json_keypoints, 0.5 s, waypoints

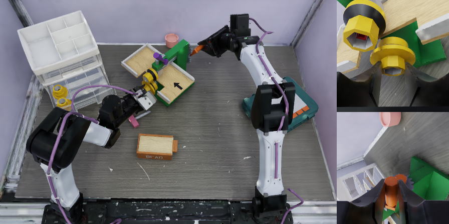R 605 -141 161, 66 44 -61, -43 -44 -79, 18. L 420 77 123, 75 -65 -8, -57 -60 -56, 33. Camera -153 4 980, 49 -1 -87, -1 -100 0
{"right": {"points": [525.6, -193.6, 234.0, 612.9, -132.3, 176.0, 596.6, -149.0, 146.2]}, "left": {"points": [329.5, 155.2, 132.1, 404.9, 61.3, 107.7, 435.3, 92.9, 137.4]}}

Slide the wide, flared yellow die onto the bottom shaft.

{"right": {"points": [525.7, -193.5, 234.2, 610.2, -135.1, 170.9, 599.4, -146.2, 151.2]}, "left": {"points": [334.5, 148.3, 132.2, 413.7, 58.3, 110.4, 438.1, 84.2, 134.5]}}
